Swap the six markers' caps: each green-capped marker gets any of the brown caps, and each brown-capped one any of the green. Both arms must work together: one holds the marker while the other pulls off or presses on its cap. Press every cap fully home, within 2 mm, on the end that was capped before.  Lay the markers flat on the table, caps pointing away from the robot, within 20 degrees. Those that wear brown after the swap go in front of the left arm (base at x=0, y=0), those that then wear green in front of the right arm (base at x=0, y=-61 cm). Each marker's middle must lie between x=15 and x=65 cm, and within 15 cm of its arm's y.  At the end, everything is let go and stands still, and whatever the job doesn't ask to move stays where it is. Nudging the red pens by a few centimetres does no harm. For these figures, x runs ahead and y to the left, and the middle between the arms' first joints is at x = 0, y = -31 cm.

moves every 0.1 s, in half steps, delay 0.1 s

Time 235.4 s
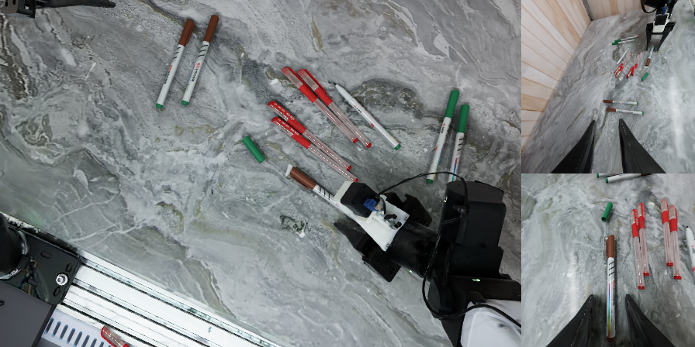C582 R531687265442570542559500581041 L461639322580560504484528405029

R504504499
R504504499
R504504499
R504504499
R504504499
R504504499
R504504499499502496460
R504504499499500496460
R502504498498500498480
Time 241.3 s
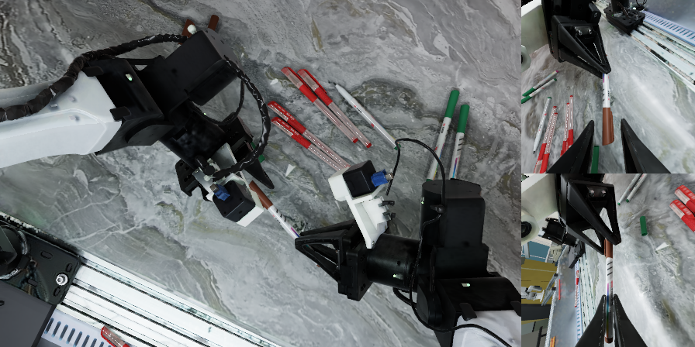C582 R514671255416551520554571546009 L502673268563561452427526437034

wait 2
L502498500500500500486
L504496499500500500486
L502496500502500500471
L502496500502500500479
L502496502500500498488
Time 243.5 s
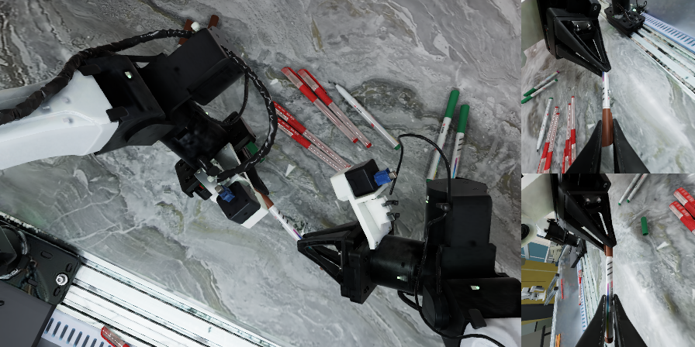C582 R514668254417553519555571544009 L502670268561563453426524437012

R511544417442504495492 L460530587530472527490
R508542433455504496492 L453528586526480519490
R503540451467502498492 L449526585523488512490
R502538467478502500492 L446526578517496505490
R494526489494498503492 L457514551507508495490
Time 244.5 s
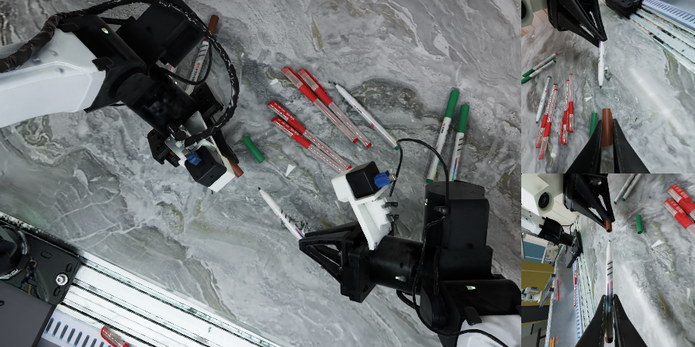C582 R515671255418553521557569545009 L492676279560565453426523437012

R491506498497498505492 L490538478465502529490
R493506493495498505492 L490538480472500522490
R493506493495498505492 L493536483480500512490
R493506493495498505492 L495534487489500506490
R495502495497498505492 L498536490492500502490
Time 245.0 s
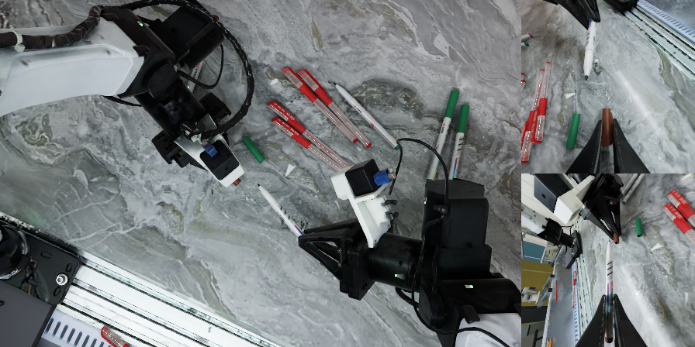C582 R515672255418553521556569546009 L491685277551565444424503435012

R495500497 L500528490494500499490
L500520492494500499490
L501504494
L499500494
L499500494494500501516
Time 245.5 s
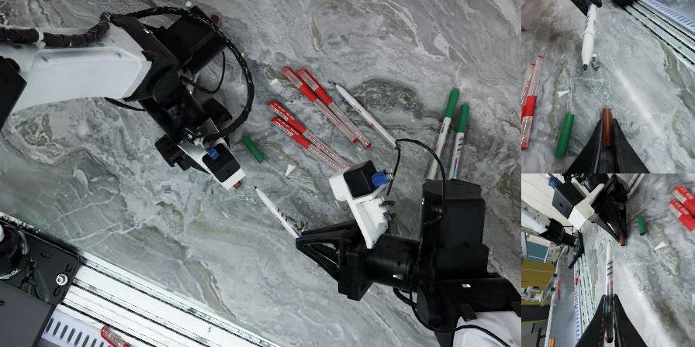C582 R514672255417551520554570546009 L491688276551565443424503435012

L499502494494500501516
L499502494494500501513
L499502494
L499502494
L499502494
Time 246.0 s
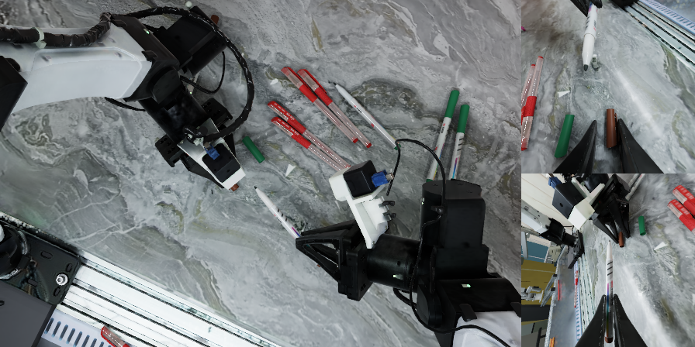C582 R514672255417551520554570546009 L491688276552564443424503435026

L497502494
L497500496
L503480504505502495500
L508458511512502490500
L513446514515500485500
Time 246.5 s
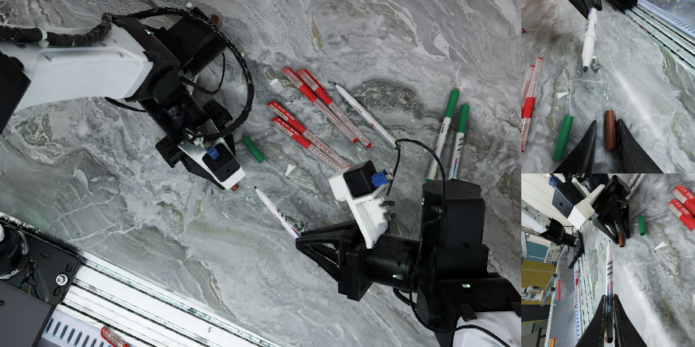C582 R514672255417551520554570546009 L491688276552563442424502435026

L516436517519500482500
L524444532510502490507
L529462547500506502507
L535482556494506509511
L525502548489508514508
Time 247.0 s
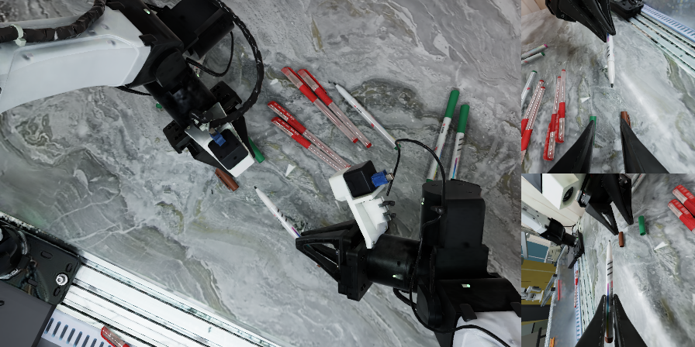C582 R514672255417551520554570546009 L498680283554563444423509437036

L503508526489506514500
L492514510494504509500
L486514503
L490518502
L493522503
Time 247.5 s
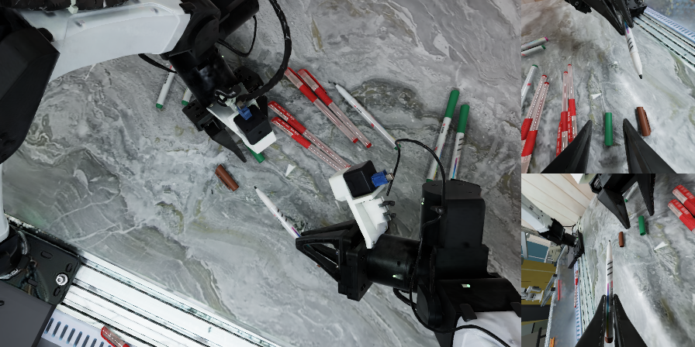C582 R514672255417551520554570546009 L500683285549562439421501438040

L493522503
L495522505
L495522505
L495524507
L495522507
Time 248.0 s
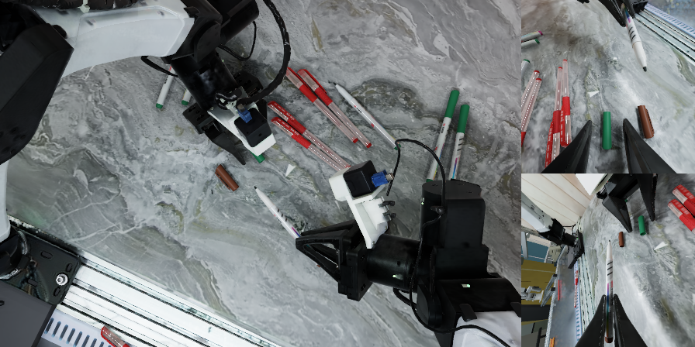C582 R514672255417551520554570546009 L500687285548562438421499438040

L495516507
L495510507
L495506507
L495504505
L495504505
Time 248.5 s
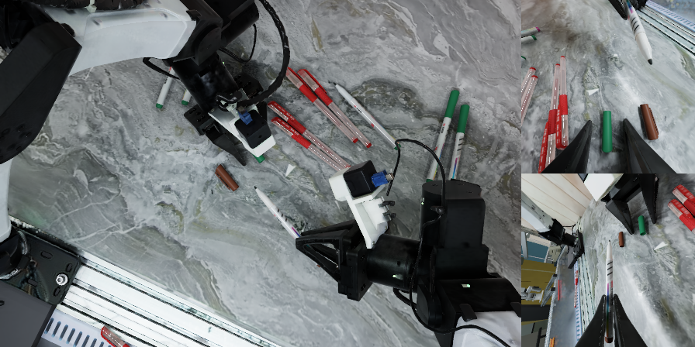C582 R514672255417551520554570546009 L500688285548562439421500438040

L495504505
L495504505
L495504505
L495502505
L495504505
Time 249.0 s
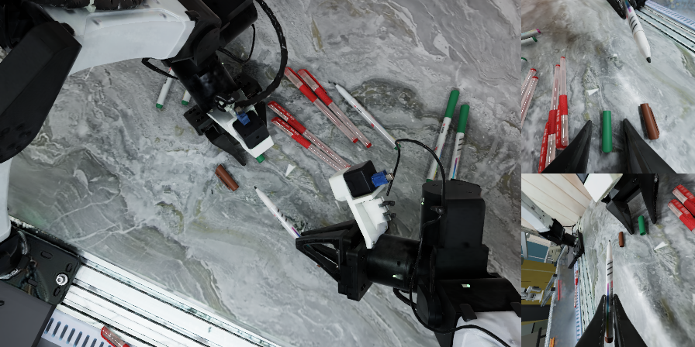C582 R514672255417551520554570546009 L500688285549562438421502439040

L495502505
L497502505
L497502505
L496502503
L496502503
L496502503
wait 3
L500502500500500502460
L500502500500500502460
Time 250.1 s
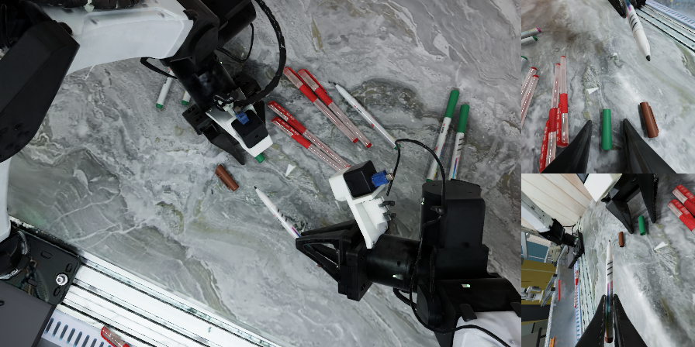C582 R514672255417551520554570546009 L499688286549563439421502438018

L500502498498500502482
L501502496498500500490
L501502496498500500490
L501502496498500500490
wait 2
L507476503505500495490
L512450510512500488490
L514436511515500485490
L521424512514500479490
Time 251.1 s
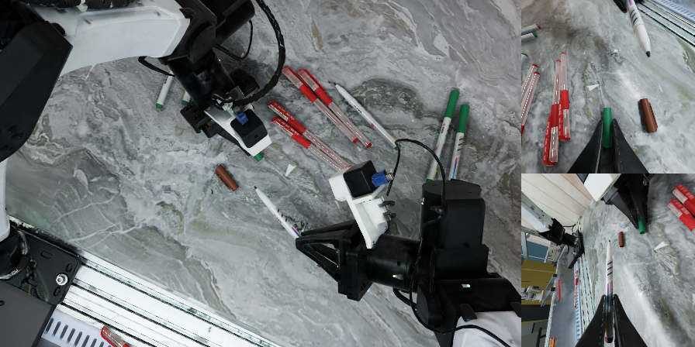C582 R514672255417551520554570546009 L498687287548567443421504438011

L509420494511498471490
L492424479508496468490
L479434465506494468490
L485438472506494466490
L494444479506494466490
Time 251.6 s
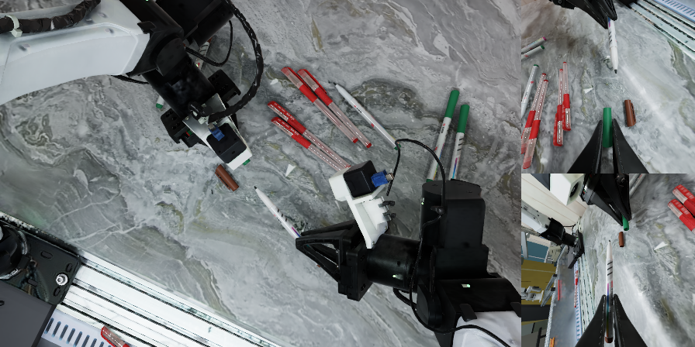C582 R514672255417551520554570546009 L492680283553568450423515438011

L501448484504496467490
L508452488502498469490
L520452490499498472490
L530454488497500474490
L533454483495502476490
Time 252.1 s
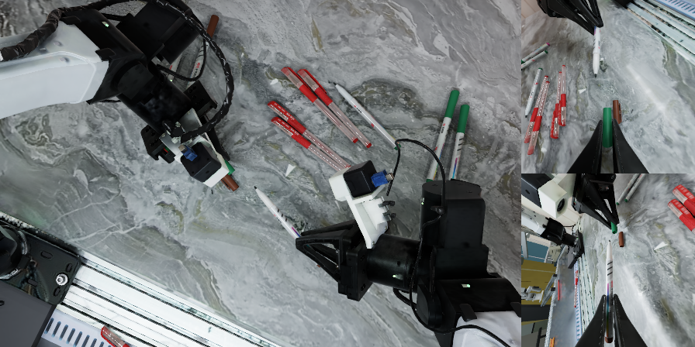C582 R514672255417551520554570546009 L489679281558568455426521436011

L535456481494502477490
L536456477494504477490
L534456477494504479490
L531456482494504479490
L526456487494504479490
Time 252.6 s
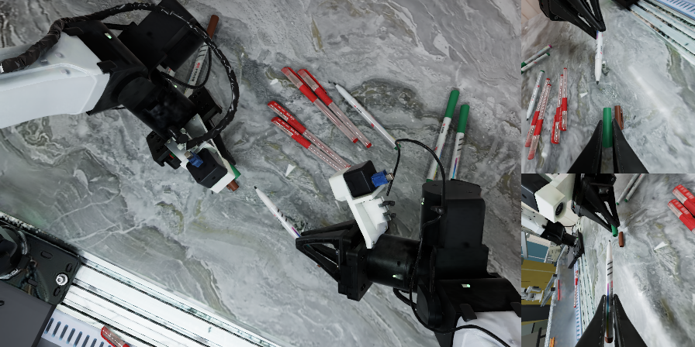C582 R514672255417551520554570546009 L492679279559567456427522436011

L522458488494504479490
L520458488494504479490
L520458488494504479490
L520456488494504479490
L520460488494504481490
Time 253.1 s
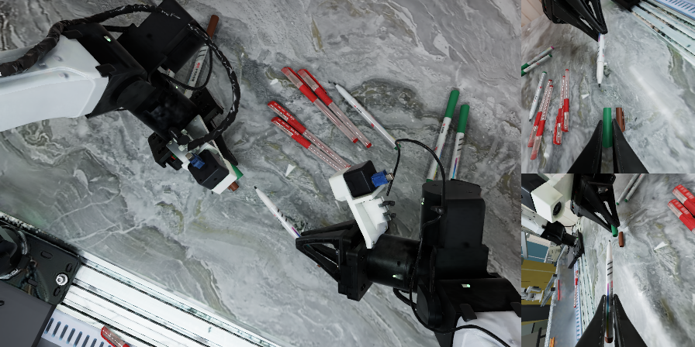C582 R514672255417551520554570546009 L492677279561566456428525435011

L516470487493504485490
L510482490492504489490
L505490493493502493490
L504494497
hold
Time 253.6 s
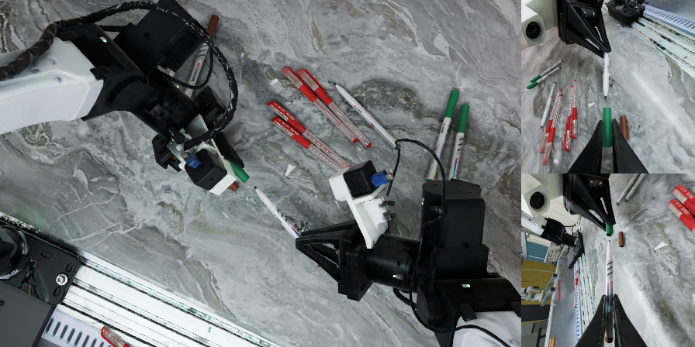C582 R514672255417551520554570546009 L494673277565560453428527436011

hold
L499502504
L499504504
L500504502
hold
hold
L501504504
L500504502
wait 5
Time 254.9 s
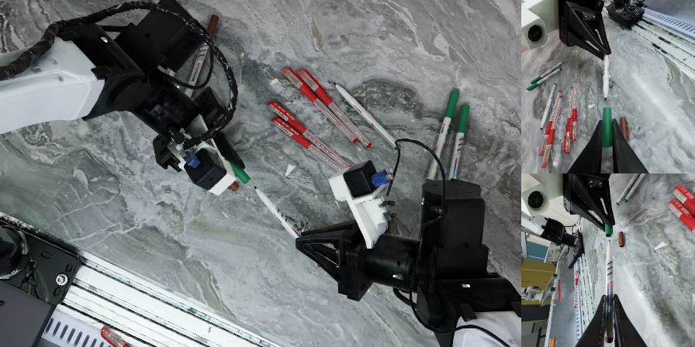C582 R514672255417551520554570546009 L494673277565559453428527436011

hold
L504500499
L509500496
L511502496
L511502496
L506502499
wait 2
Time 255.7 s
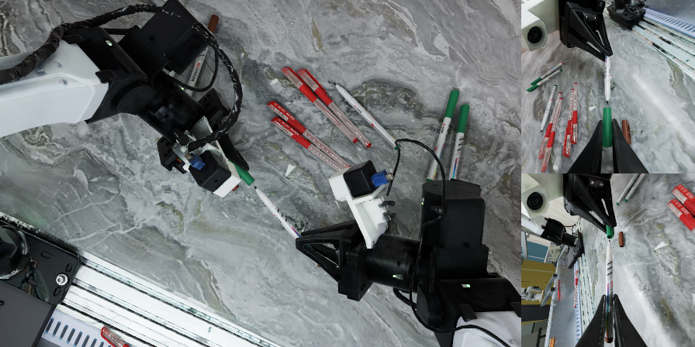C582 R514672255417551520554570546009 L496673276565559453428527436011

hold
L505500493502502502490
L505500485502506502490
L505500485502506502490
L504500487
L502500491
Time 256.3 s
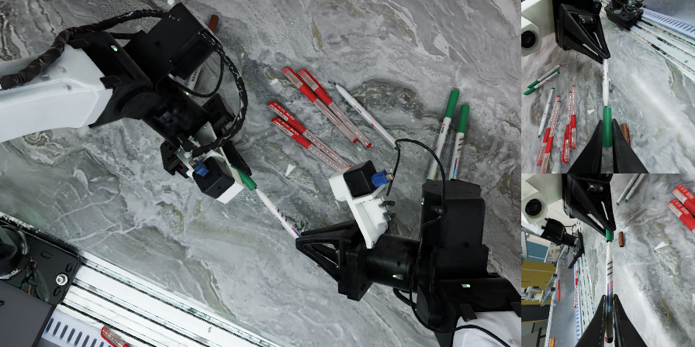C582 R514672255417551520554570546009 L497674274564560451427527438011

L501500494500502500490
L507498493500500500490
L513498493500496502490
L516498489
L518500486
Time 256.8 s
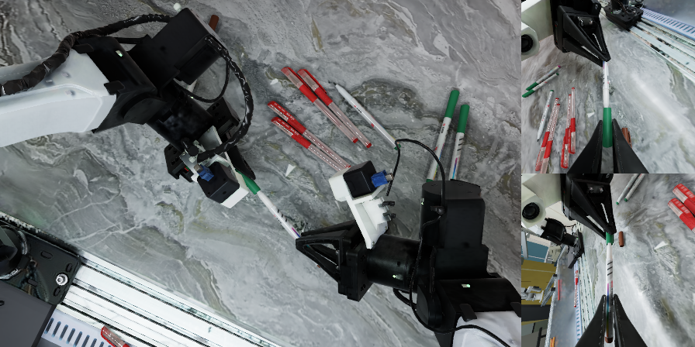C582 R514672255417552520555570545009 L499673273563560452427527438011

L515500485
L513500483
R498496502 L510498486502500500490
R499494504 L508498486502500498490
R498490509507498503492 L511492482499502494490
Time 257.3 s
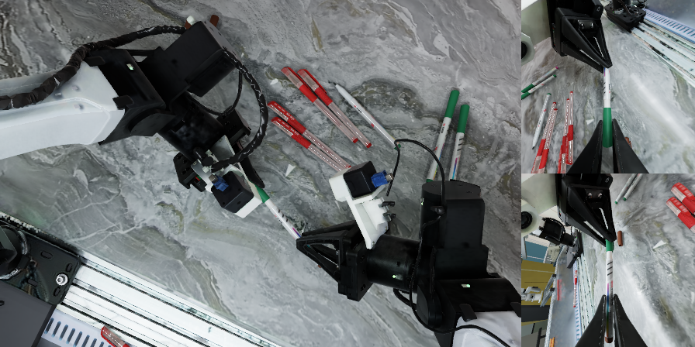C582 R514672255417552520555570545009 L501674271562562452426525437011

R497486515511498502492 L512486479498504490490
R495478527519498504492 L517478470495508485490
R493470538527498505492 L521470461490512480490
R493462548534496506492 L526462452487516476490
R491454559540496507492 L528454444487520472490
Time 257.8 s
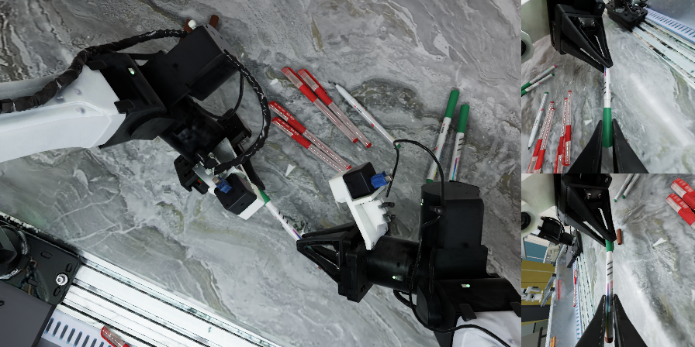C582 R514673254418553520556570545009 L501675270562562452427523435011

R488446567546496507492 L530448435484524468490
R488440574549496509492 L531444429481528467490
R487434580552496508492 L534438422479530463490
R486428586557496510492 L535434416476534462490
R485426582552496508492 L533434416477532464490
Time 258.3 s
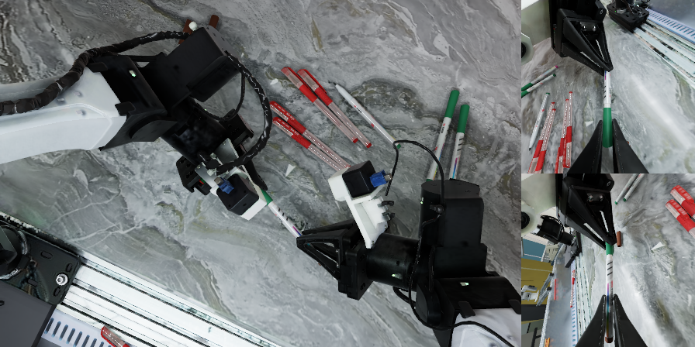C582 R514673256417552521555568549009 L502674269563561452428525436011

R486428578551498509492 L528438421477532466490
R490438565542498506492 L524446434482526469490
R492448552532500506492 L518454446485522474490
R493456540523500506492 L514462457490518478490
R495466527515500505492 L508470470493514483490
R497474515507502505492 L504478479498510488490
R497480507501502504492 L502486487500508492490
R498486498496502503492 L498492492503506495490
R498490492492502502492 L498496498506504497490
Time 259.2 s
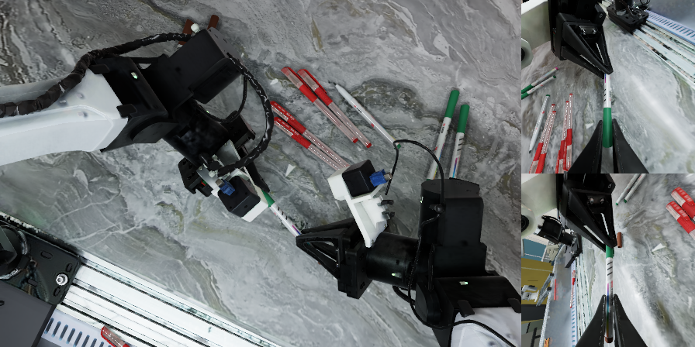C582 R514673256417552521555569548009 L502674269563561452427524436011

R500494488490502502492 L494498503506500499490
R500496488488502502492 L495500505506500501490
R500496488488502502492 L493502507508498500490
R501498484488502500492 L493504507509498502490
R500492492492502502492 L496498503506500499490
R498488500498502502492 L499492496503502495490
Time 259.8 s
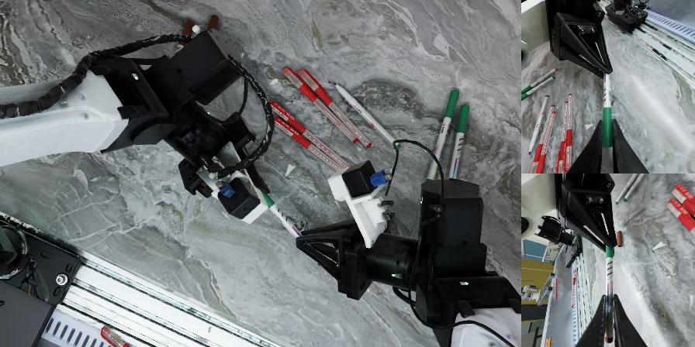C582 R514673255417552520555569547009 L502674269563561452427524436011

R498488500 L499492496
R498488500 L498492498
R500488498 L498492498
R500490498 L498492498
R500488498 L498492498
R500490498 L498492498
R500490498 L498494498
R498494498
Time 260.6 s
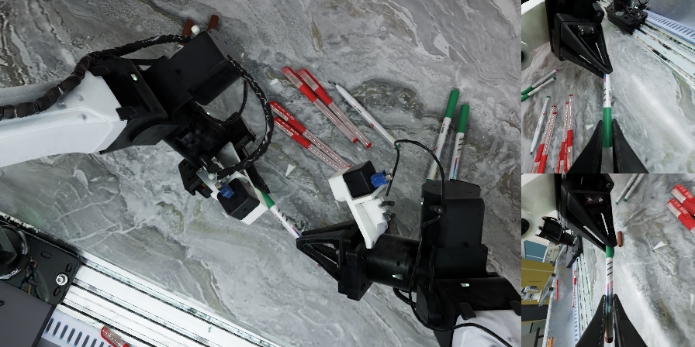C582 R514672255417552521555569547009 L502674269563561452427526437011

R498496500
hold
hold
hold
L498502498498502502520
L498502498498500502520
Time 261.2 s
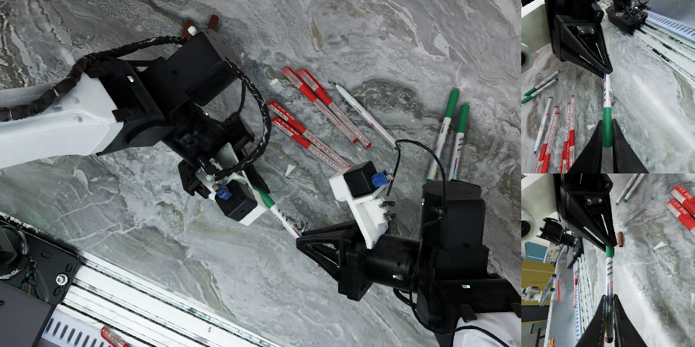C582 R514672255417552521555570546009 L502673269564560453427528437014

L498502500498500502516
hold
R501498504
R501498504
R501498504 L489484516
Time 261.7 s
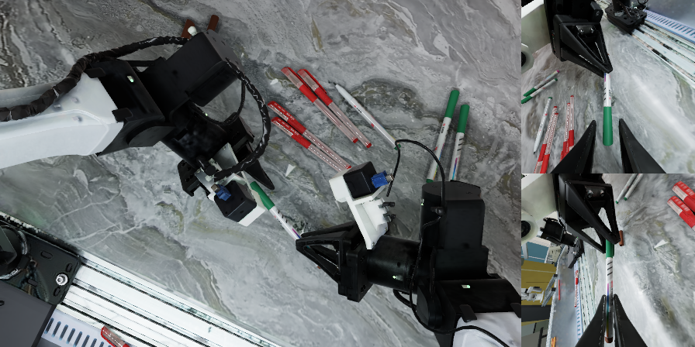C582 R514672254417552520555571545009 L502673269564561452427527437029

L476470533
L469458542
L469448542502502498500
R523496506504510491492 L477458521499506496500
R547492509505520483492 L486472503497506496500
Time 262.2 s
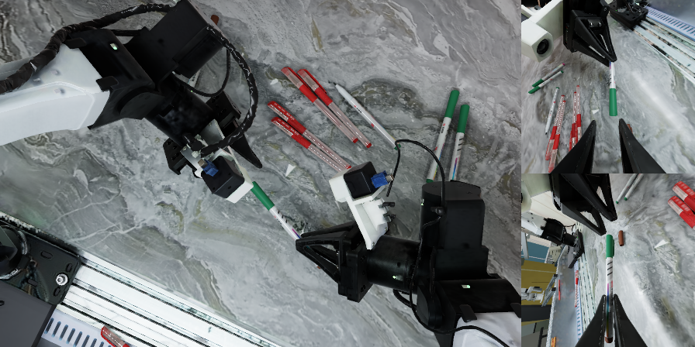C582 R514672254417552520555571545009 L498669277563563455427527437029

R569490509507532472492 L492484491495506497500
R587498508503540465492 L498486492495504497500
R592510503499542462492 L502484498
R595524494492546461492 L504484499
R596534492491546461492 L504486501
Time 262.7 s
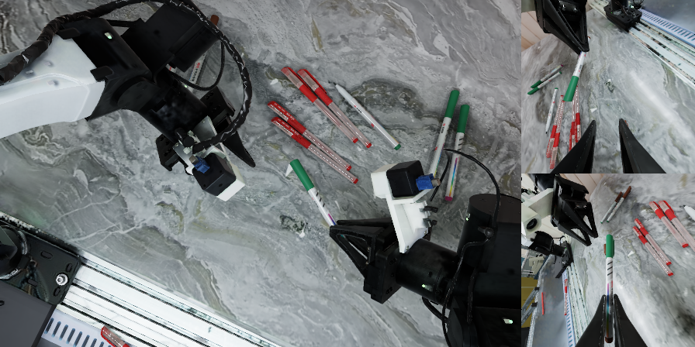C582 R528665259432560542573556539009 L496668275562562452426526438029

R596536492491548461492 L504490501
R599538493491550461492 L502492502
R599540495493550463492 L502496502
R601544497495552462492
R602546499497552462492
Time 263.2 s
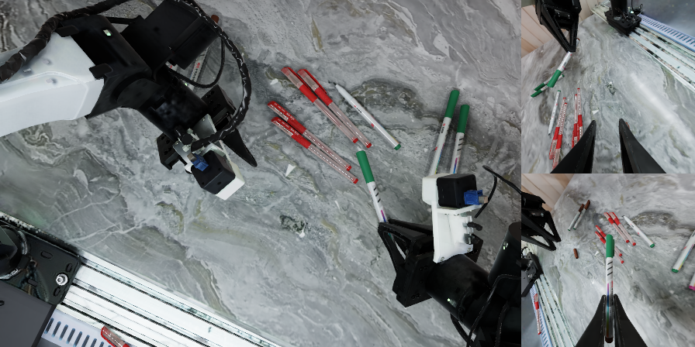C582 R543667259459571557591538518009 L497667275563561451426527438029

R602546503499552462492
R605542506503552461492
R607540508505554460492
R608538510509554460492
R608536512511556459492
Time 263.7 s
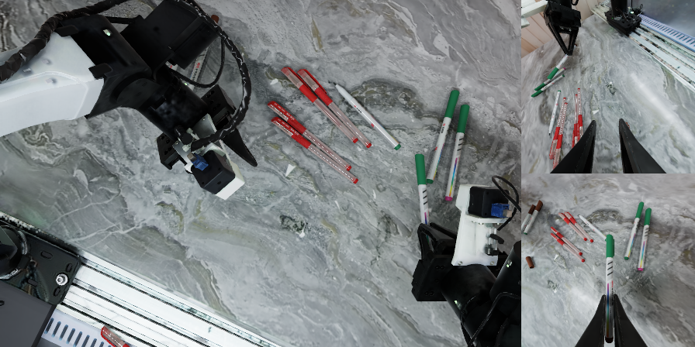C582 R558675259490576564598518495009 L497667275563561451426527438029

R610536512510556457492
R593540509510548466492
R577540508509538474492
R554538506511526482492
R542536506511520486492
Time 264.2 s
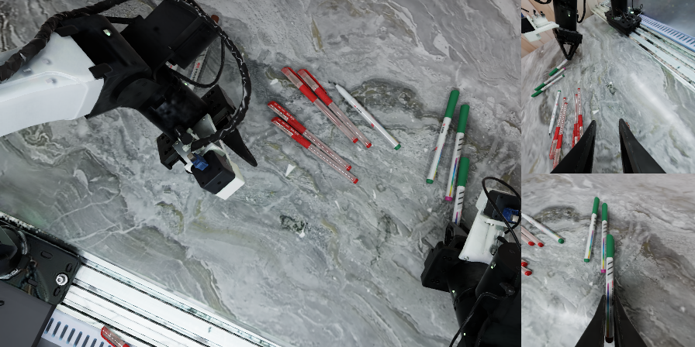C582 R569685260514576564597502476009 L497667275563561451426527438029

R532520506512516490492
R526514497506516491492
R522510490501514494492
R520508486499514494492
R518506486499512496517
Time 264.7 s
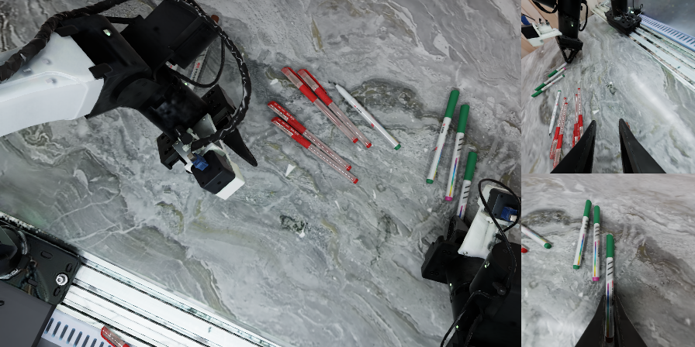C582 R571687262517572567597501474009 L497667275563561451426527438029

R518506486499512496516
R514506489499510496513
R515504491500510498500
R512504490500508498500
R511504492500506498500
